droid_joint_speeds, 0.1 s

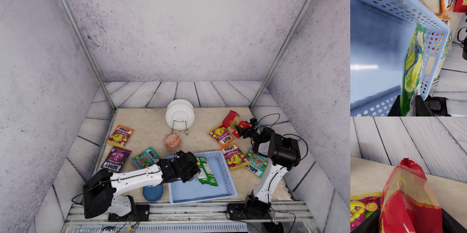R joints -24 122 53 58 -47 -10, 496 -395 92, 91 39 -14, 40 -92 2, 71. L joints -64 81 52 -18 3 -89, 161 -46 134, 25 -64 -73, 30 -67 68, 14. Camera -125 68 900, 66 0 -75, -1 -100 -1

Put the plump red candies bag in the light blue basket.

[-0.01, -0.01, -0.01, -0.01, 0.00, -0.04, 0.66, -0.02, 0.10, 0.04, 0.05, 0.00, -0.01, 1.00]
